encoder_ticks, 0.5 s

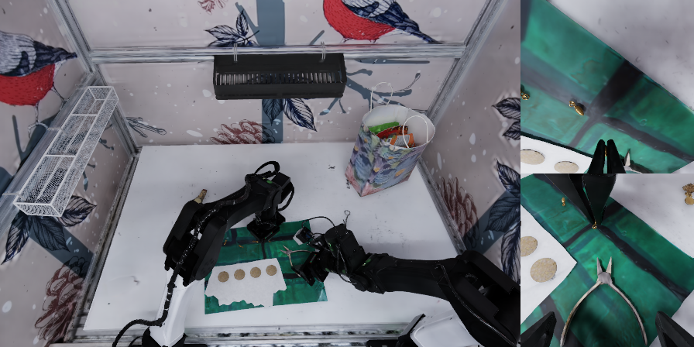R joints 39 84 27 14 -9 -10, 253 -64 40, 44 58 -69, 79 -61 0, 92. L joints -37 124 97 -63 4 -78, 320 42 36, -4 -4 -100, 66 -75 0, 4. Camera -123 64 886, 64 0 -77, -2 -100 -1
2487,3006,2350,2206,1943,1932,92,1629,3456,3152,1333,2099,1156,4

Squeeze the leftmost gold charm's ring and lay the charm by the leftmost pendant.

2491,3045,2325,2258,1955,1941,93,1601,3487,3193,1325,2109,1027,0
